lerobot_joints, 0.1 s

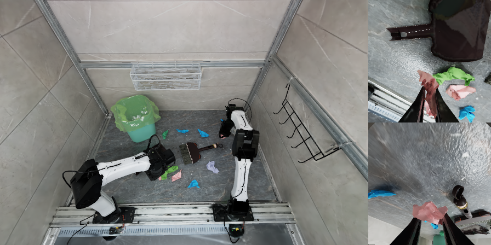R joints -6 135 118 -72 -10 104, 466 -322 62, 5 18 -98, -94 35 1, 35. L joints -54 94 65 -62 -11 -93, 189 97 81, 15 12 -98, 61 -79 -1, 17. Camera -121 -51 902, 64 -1 -77, -1 -100 0
{"right_j1.pos": -5.6, "right_j2.pos": 134.5, "right_j3.pos": 118.2, "right_j4.pos": -71.7, "right_j5.pos": -10.4, "right_j6.pos": 104.4, "right_grip.pos": 37, "left_j1.pos": -54.3, "left_j2.pos": 93.9, "left_j3.pos": 64.7, "left_j4.pos": -61.6, "left_j5.pos": -11.2, "left_j6.pos": -92.8, "left_grip.pos": 18}

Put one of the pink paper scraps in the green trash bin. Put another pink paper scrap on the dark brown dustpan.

{"right_j1.pos": -2.1, "right_j2.pos": 130.5, "right_j3.pos": 114.1, "right_j4.pos": -69.6, "right_j5.pos": -7.8, "right_j6.pos": 93.0, "right_grip.pos": 34, "left_j1.pos": -49.9, "left_j2.pos": 90.2, "left_j3.pos": 67.4, "left_j4.pos": -63.0, "left_j5.pos": -10.2, "left_j6.pos": -83.3, "left_grip.pos": 17}
